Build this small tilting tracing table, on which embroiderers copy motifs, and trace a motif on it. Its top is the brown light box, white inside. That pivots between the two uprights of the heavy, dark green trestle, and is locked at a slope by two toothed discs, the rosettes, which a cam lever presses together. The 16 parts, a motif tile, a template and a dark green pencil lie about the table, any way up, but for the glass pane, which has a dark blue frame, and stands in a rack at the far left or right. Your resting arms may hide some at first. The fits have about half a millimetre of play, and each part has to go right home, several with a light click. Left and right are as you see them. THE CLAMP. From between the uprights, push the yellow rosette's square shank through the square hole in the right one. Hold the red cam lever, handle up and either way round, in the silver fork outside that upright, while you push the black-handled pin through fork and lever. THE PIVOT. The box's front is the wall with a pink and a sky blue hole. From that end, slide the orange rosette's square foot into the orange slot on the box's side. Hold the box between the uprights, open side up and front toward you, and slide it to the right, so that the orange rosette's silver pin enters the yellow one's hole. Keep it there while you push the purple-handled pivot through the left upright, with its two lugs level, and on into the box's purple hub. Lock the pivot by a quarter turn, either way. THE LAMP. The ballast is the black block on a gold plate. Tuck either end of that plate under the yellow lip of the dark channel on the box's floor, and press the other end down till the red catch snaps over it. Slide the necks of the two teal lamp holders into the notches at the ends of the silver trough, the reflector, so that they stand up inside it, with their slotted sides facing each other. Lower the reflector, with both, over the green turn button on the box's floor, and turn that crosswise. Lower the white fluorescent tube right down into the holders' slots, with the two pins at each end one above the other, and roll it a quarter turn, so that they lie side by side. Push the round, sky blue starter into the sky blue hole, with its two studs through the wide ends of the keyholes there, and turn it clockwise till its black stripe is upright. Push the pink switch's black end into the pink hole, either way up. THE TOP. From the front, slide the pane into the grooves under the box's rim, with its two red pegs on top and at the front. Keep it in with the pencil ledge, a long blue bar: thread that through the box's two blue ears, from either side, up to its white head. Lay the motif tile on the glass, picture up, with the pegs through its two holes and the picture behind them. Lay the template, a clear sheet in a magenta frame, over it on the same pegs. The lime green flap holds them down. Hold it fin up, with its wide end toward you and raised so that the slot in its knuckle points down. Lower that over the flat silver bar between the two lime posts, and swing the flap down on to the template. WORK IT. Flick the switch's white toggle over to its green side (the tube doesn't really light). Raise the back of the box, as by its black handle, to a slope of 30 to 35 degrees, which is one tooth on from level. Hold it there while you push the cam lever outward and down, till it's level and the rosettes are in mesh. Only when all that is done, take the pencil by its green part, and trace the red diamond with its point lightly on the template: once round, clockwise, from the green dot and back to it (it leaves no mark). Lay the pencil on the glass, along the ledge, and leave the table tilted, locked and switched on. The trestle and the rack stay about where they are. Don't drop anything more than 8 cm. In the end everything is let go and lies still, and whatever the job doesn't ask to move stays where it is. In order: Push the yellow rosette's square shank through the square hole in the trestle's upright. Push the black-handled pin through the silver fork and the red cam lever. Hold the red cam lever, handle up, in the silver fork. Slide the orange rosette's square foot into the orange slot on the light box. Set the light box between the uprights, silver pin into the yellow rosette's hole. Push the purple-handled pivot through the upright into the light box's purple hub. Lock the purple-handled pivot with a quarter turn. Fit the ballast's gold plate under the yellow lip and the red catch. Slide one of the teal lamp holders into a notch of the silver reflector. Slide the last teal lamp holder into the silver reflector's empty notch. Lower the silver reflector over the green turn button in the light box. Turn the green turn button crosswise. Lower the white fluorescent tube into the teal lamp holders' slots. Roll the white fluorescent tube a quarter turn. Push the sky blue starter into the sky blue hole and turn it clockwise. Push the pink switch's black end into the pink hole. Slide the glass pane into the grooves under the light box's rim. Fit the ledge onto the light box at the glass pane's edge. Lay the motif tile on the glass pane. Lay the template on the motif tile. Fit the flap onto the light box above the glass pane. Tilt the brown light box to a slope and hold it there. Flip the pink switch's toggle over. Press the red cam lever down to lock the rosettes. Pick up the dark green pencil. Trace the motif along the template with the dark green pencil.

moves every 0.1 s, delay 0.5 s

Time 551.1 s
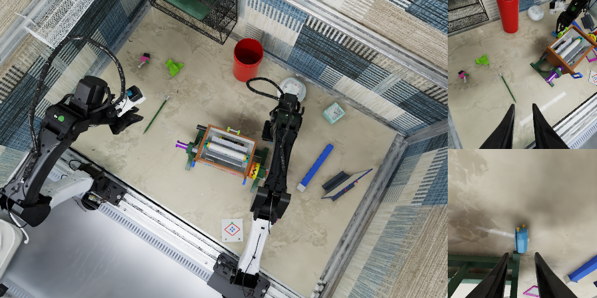C580 R544791310501600500596499473042 L433739319557579523548490413027

R501498501 L499507500497500502500
R501498501 L500506500497500502500
R501498501 L500505500
R501498501 L500502500
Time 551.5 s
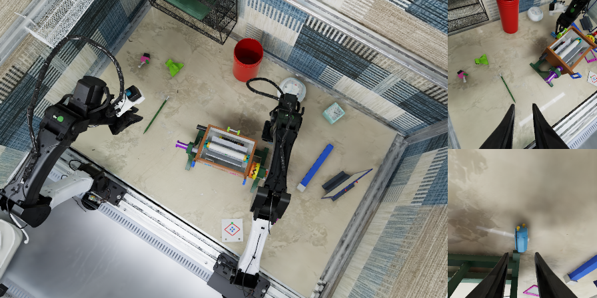C580 R544791310501600499596499473042 L433739319558579522548489413027

R501498501
R501498501
R501498501
R501498501
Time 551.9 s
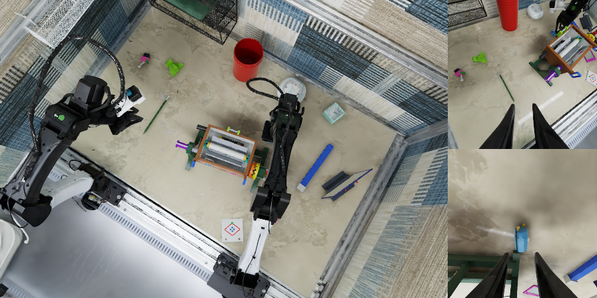C580 R544791310501600499596499473042 L433740319557580520548487413027

hold
R500498501
hold
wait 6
R500507499
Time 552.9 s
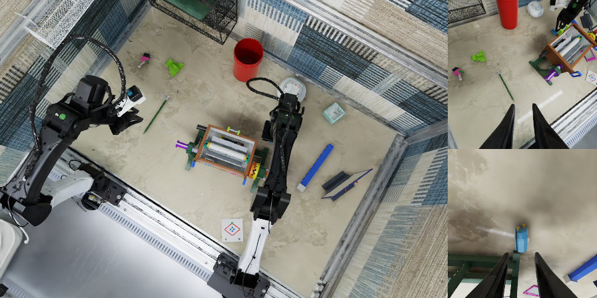C580 R544791310501600500596499473042 L433741319556580519548487413027

R499513499
R499517498499500499500
R499511500
R500505503
R500503503
R500505501
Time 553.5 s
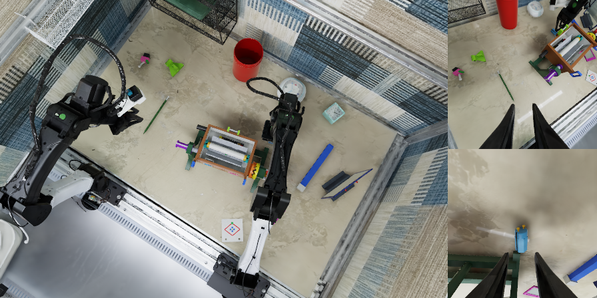C580 R544792310501600499596499473042 L433741319556580519548487413027

R500505500
R500504500
R500504500
hold
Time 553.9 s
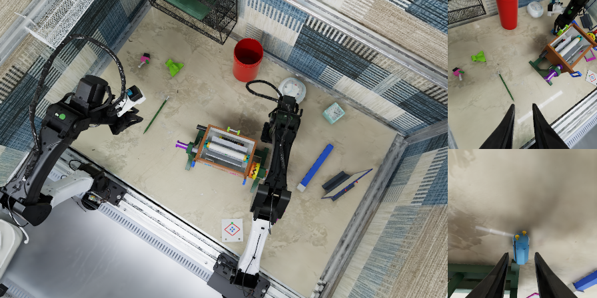C580 R544796310500600499596499473042 L433741319556580519548487413027

R500498501
hold
R499498499
R499498498
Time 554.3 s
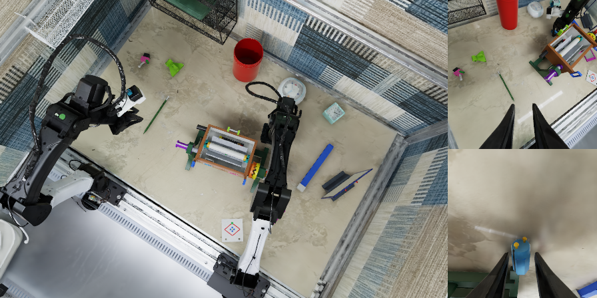C580 R544800310500600498596499473042 L433741319556580519548487413027

R499498498
R499498498
R499498499
hold
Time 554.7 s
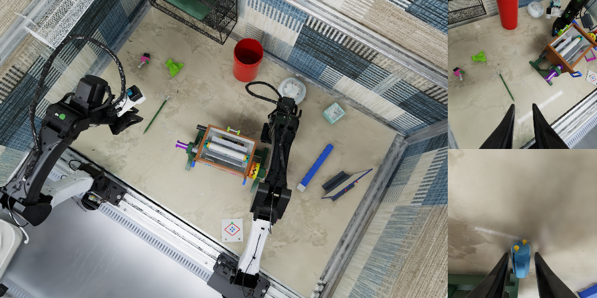C580 R544800311501600500596499473042 L433741319556580520548487413027

hold
hold
hold
hold
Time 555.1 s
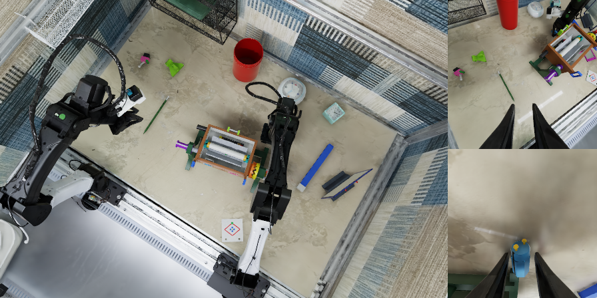C580 R544800310501600499596499473042 L433741319556580520548487413027

R500501500500500500460
R500501500500500500460
R500500500500500500480
R500500500500500500480
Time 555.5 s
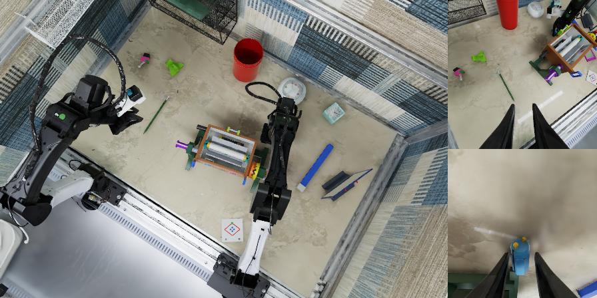C580 R544799310501600500596498473042 L433741319556580520548487413027

R500500500500500500480
hold
hold
hold
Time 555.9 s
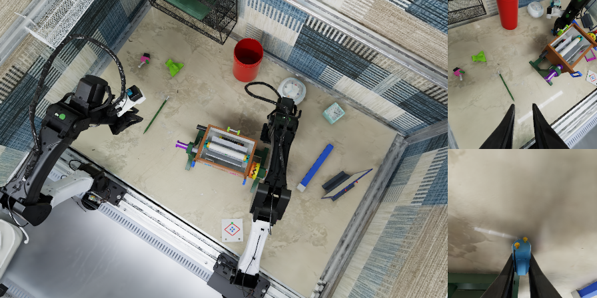C580 R544799310502600500596498473022 L433741319556580520548487413027

hold
R502491499
R505483497
R517480489500499500490
R529478483501498500490
R534480478501497500490
R538490474500497500490
R534499476500496500490
R527505480500495501490
R522505485500495500490
R516502492501495500490
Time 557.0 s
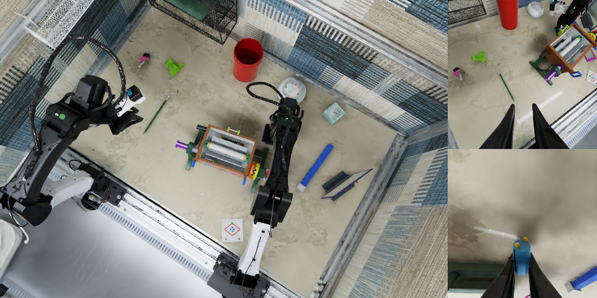C580 R548793306502600500596498474022 L433741319556580520548487413026

R510505497502496500490
R507508499502497500490
R505510500
R506510501
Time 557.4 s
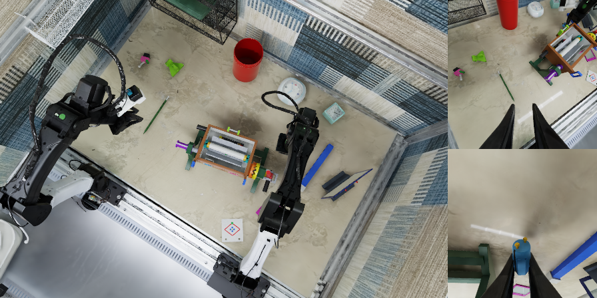C580 R557793299501600499597498474022 L433741319556580520548487413026

R506509501
R505511500
R505512499
R505510499
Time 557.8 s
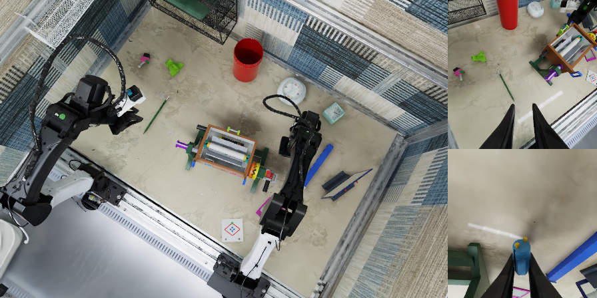C580 R559795297502600499597498477022 L433741319556580520548487413026

R505508499
R505506498
R505505498
R505505498
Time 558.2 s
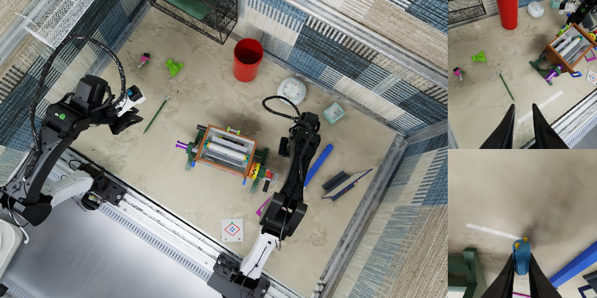C580 R559797298502600500597498477022 L433741319556580520548487413026

R505505498
R504505498
R502504499
R499504500
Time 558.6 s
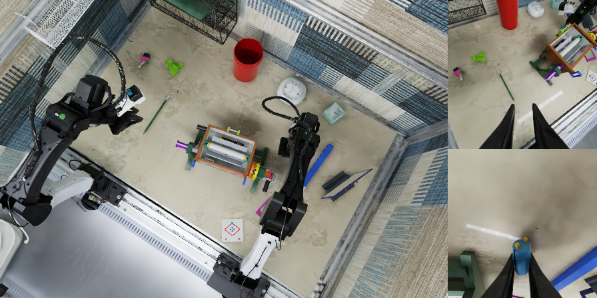C580 R559798298502600501597498477022 L433741319556580520548487413026

R498504500
R498504500
R498504500
R498504500
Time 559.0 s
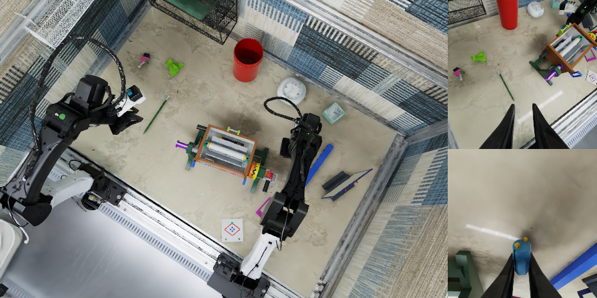C580 R561798298502600501597498478022 L433741319556580520548487413026

R499504500
R499504500
R499504500
R499503500
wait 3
R500499500500500500514
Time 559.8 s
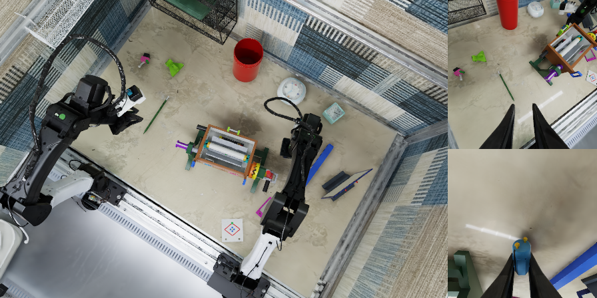C580 R561798297502600500597498478022 L433741319556580520548487413026

R500499501500500500511
R500499500500500500510
R501499500
hold
hold
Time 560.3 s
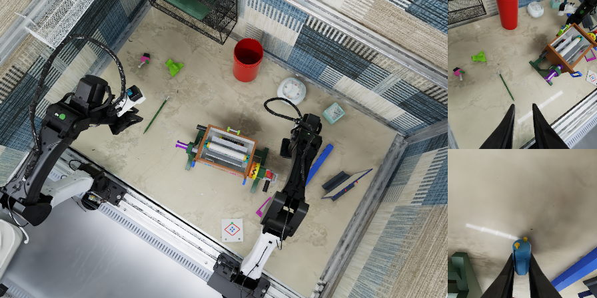C580 R561799297502600500598498478022 L433741319556580520548487413026

hold
hold
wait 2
R499491500500500500510
R499483500500500500510
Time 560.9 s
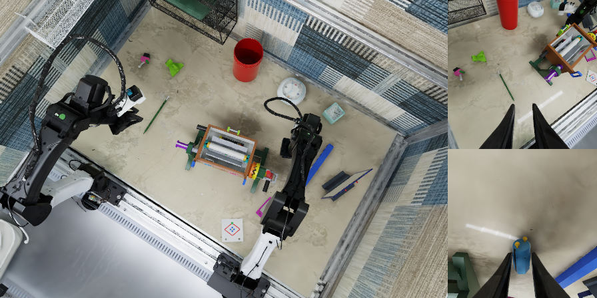C580 R561799298502600500597498478032 L433741319556580520548487413026

R500468502503500500506
R501458502506500499500
R501459503512500498500
R502458505519500496500
R504460506525500494500
R507464511529501493500
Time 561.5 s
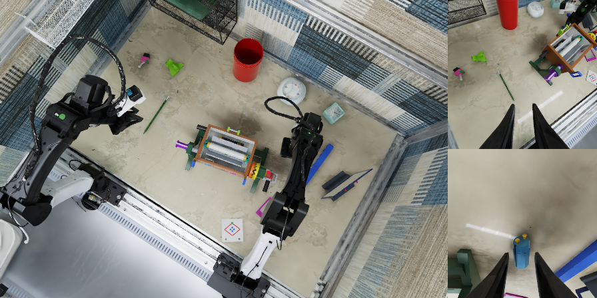C580 R561796298502600501598498478042 L433741319556580520548487413026

R507471513531500492500
R506475513532499491500
R506481514528499492500
R507482517524499492500
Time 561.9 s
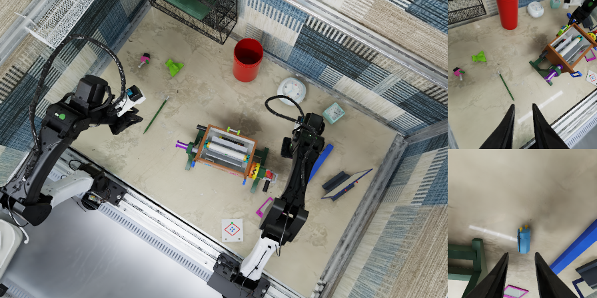C580 R560790297502600507598500478042 L433741319556580520548487413026

R508484519520499493500
R507487514517499494500
R505488509515500495500
R505487507514500495500
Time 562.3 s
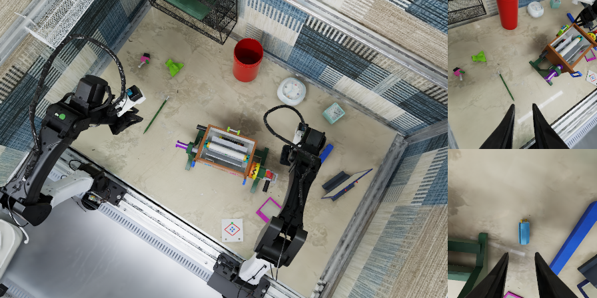C580 R559787294505596527597501477042 L433741319556580520548487413026

R505484508513500495500
R506481509511500495500
R506479509510500496500
R505480507508500496500
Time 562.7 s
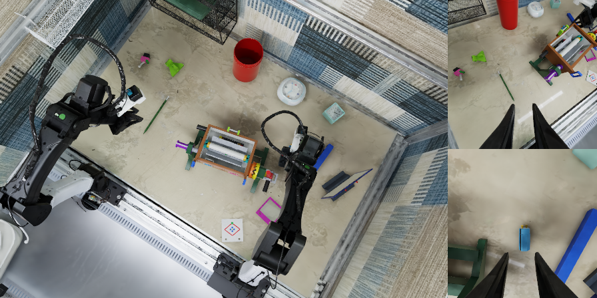C580 R559790296508592539598501478042 L433741319556580520548487413026

R504481505508500497500
R504481505507500497500
R504483504506500497500
R503490503504500498500
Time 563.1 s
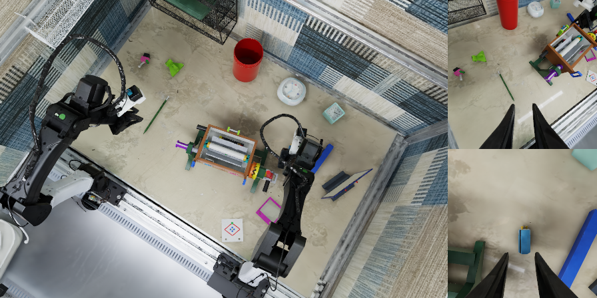C580 R560790297509590543598501478042 L433741319556580520548487413026

R500498501
R499503499
R499504498
R499502499
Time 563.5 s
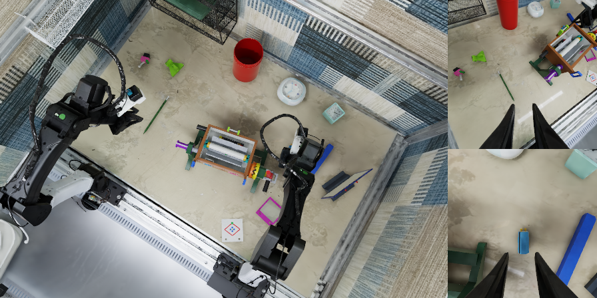C580 R560787298510588547598500478042 L433741319556580520548487413026

R499502499
hold
hold
hold
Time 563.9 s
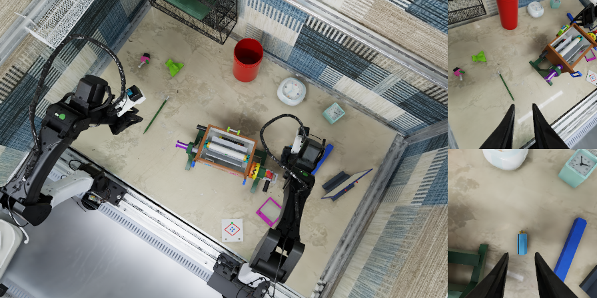C580 R561785299512586549598499478042 L433741319556580520548487413026

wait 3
R500512499
R500520499
R501522499
R502522502
R503521504
R503522503
R502518502
R502517502
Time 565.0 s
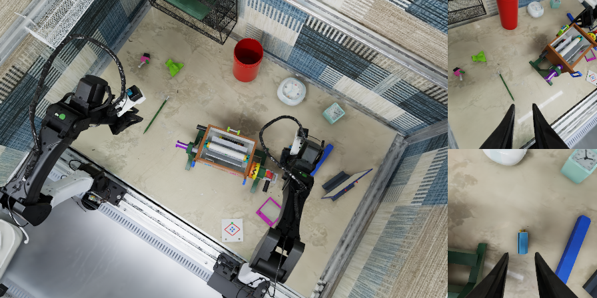C580 R560788297511587549598500478042 L433741319556580520548487413026

R502516502
R502517501
R501519500
R501519500
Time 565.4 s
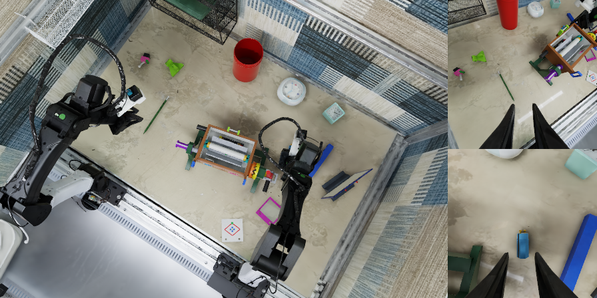C580 R560792298512586549598500478042 L433741319556580520548487413026

R502518500
R502515500
R502512500
R501510500
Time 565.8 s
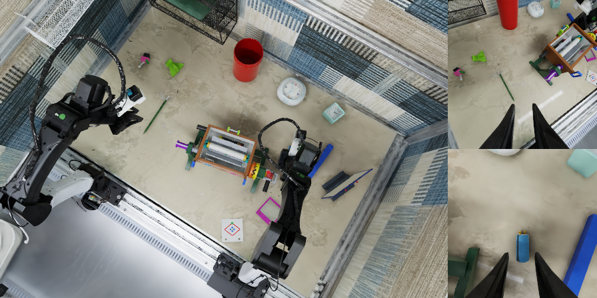C580 R561794298512586550598499478042 L433741319556580520548487413026

R501510500
R501509499
R501506500
hold
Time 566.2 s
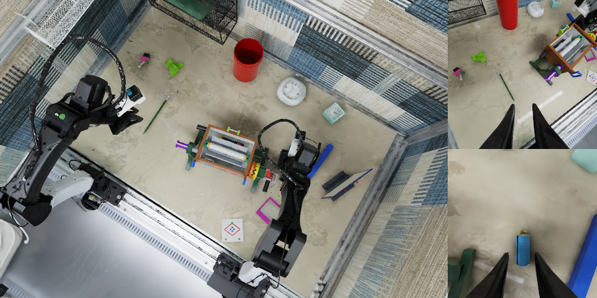C580 R561796298512586550598499478042 L433741319556580520548487413026

hold
hold
hold
hold
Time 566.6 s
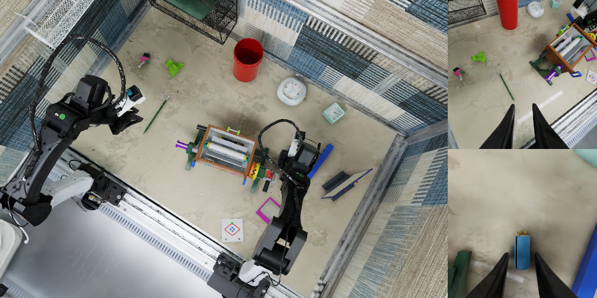C580 R561798298511586549598500478042 L433741319556580520548487413026

R500499501500500500460
R500499501500500500460
R500499501500500500480
R500499501500500500480
R500499501500500500480
hold
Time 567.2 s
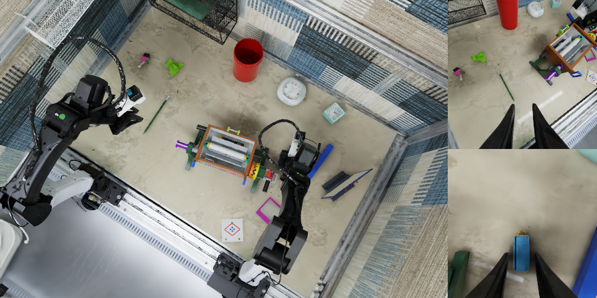C580 R561799298511587549598500478021 L433741319556580520548487413026

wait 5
R500489500
R500479500
R498459503
R496442506501500501490
R487426504502500503490
R477419502503500504490
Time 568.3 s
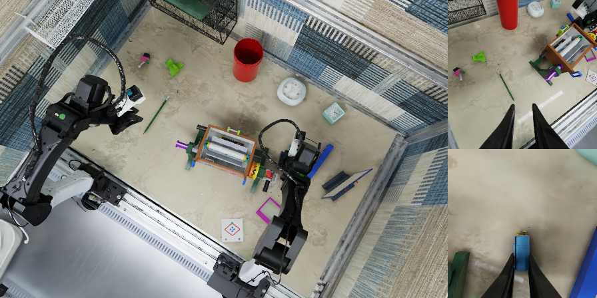C580 R561798298511587548598500478021 L433741319556580520548487413026

R460425494502500508490
R449435488500500512490
R441446481498501515490
R438451478498502516490
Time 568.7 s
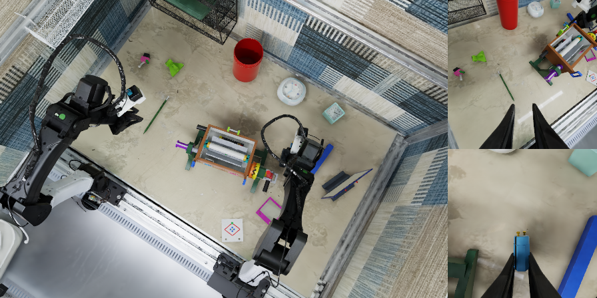C580 R562787301511587548598500478021 L433741319556580520548487413026

R442460477498503516490
R447465478498503515490
R453469480498503514490
R467476484499503510490
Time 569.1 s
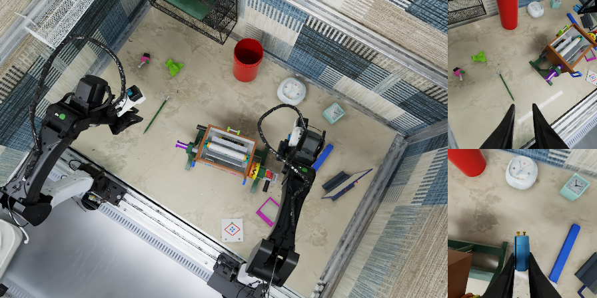C580 R550766302504586551598508480021 L433741319556580520548487413026

R466477483500503510490
R464477481500503511490
R457475479499502512490
R466480482500501510490
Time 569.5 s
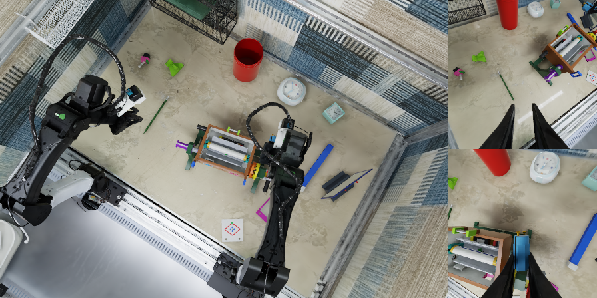C580 R535757297493587548596519479021 L433741319556580520548487413026

R466483480498502510490
R465485477497503510490
R457486473495502510490
R466488477497502508490
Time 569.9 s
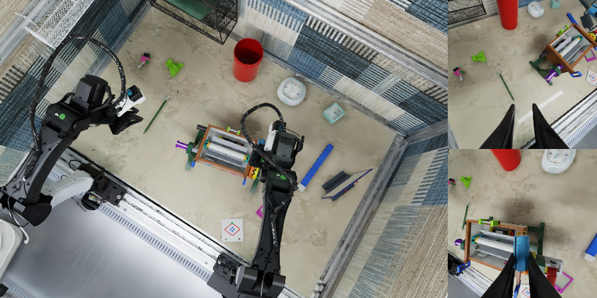C580 R525753294485587547593528477021 L433741319556580520548487413026

R467493474495503508490
R468498471492504507490
R461500467490503507490
R470499473493503505490
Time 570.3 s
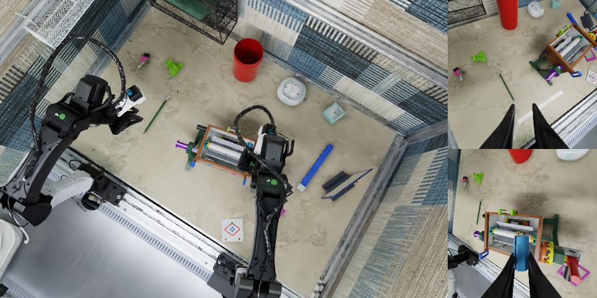C580 R515749290478587544591535476021 L433741319556580520548487413026

R474503472492504502490
R474508470491506500490
R469512466490505498490
R479510472492505498490
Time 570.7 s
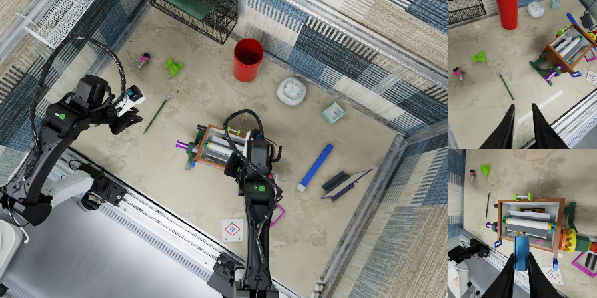C580 R503746284472587540588540474021 L433741319556580520548487413026

R486514475493507493490
R488520476494508488490
R486526473494507485490
R487530474496506480490
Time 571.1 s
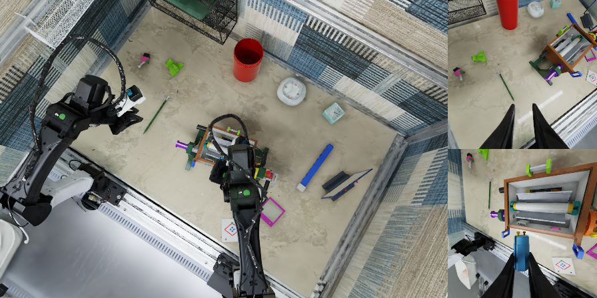C580 R490749276469590531587540470021 L433741319556580520548487413026

R494532480500507476490
R499533486504507473490
R502534490507507472490
R506532497510506472490
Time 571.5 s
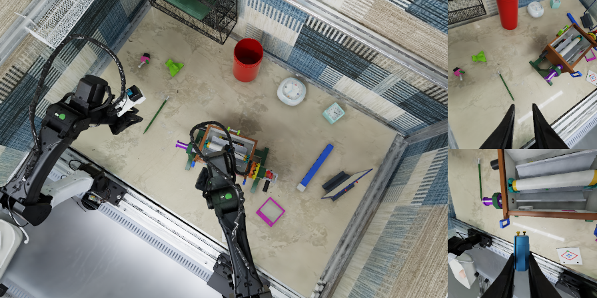C580 R484754270475594524588533466021 L433741319556580520548487413026

R507528501514505472490
R510522510517503473490
R512517518519502474490
R516509525517502480490
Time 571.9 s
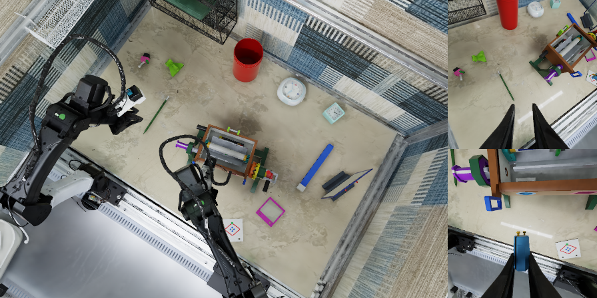C580 R477763261494598521593513467021 L433741319556580520548487413026

R519502526513503486490
R519498523510502490490
R517497519507501492490
R516497516505501493490
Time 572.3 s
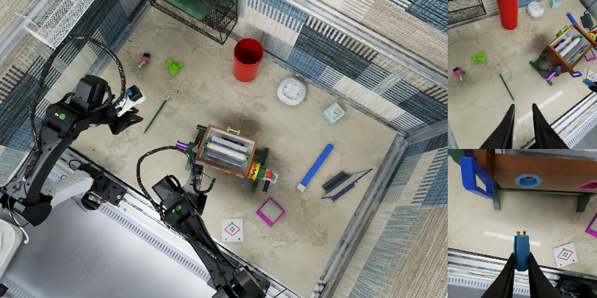C580 R475773260517594530595493468021 L433741319556580520548487413026

R514497513504501494490
R512496513504501494490
R511495513504500494490
R511495514504500494490
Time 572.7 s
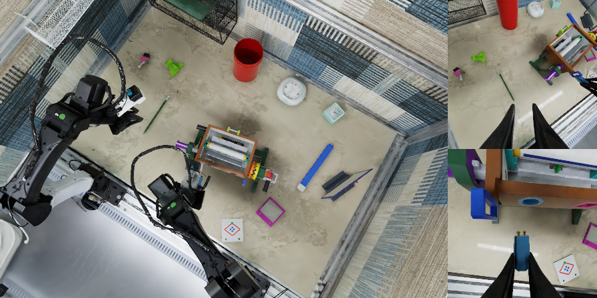C580 R476776267526588539593487467021 L433741319556580520548487413026

R511495511504500495490
R510494508504501495490
R509494505504501495490
R508494504504501495490
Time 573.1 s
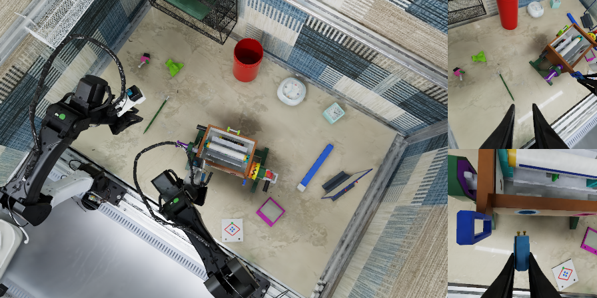C580 R478776270528588539593486466022 L433741319556580520548487413026

R508494504504501495490
R508495504503501495490
R507496503503501496490
R505497502502501498490
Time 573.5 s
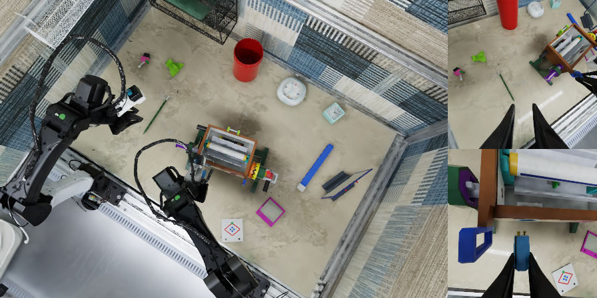C580 R479777272528587540593485467022 L433741319556580520548487413026

R503498501
R502499500
hold
hold
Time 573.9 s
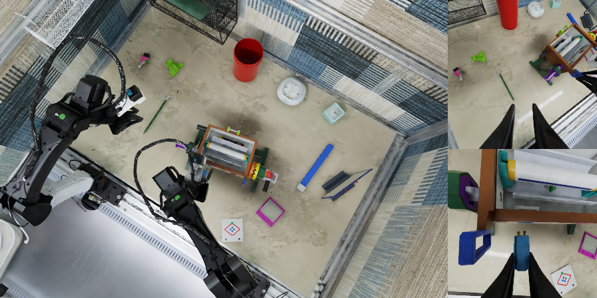C580 R480776273530586542593484466022 L433741319556580520548487413026

hold
hold
hold
hold
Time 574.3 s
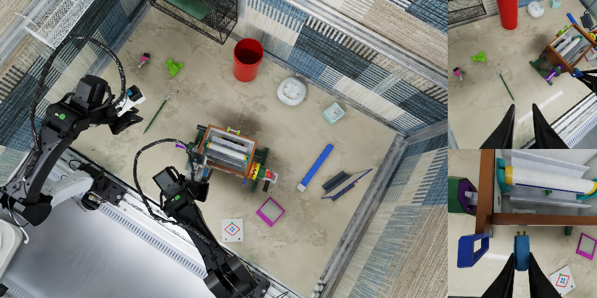C580 R481775273532585543592482466022 L433741319556580520548487413026

hold
R501499502
R503499506499500500490
R503499509
R502498510
R498499508
R498501508
R499502510
R499503509
R499504508
